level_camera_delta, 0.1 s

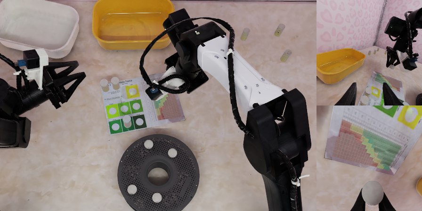R 77 809 406, -9 99 10, -59 -14 80, 19. L -185 727 393, 84 -3 53, 51 -23 -83, 42. Camera 877, 2 92 38, 100 -2 0

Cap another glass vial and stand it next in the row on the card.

R474502502485509523481 L500500500
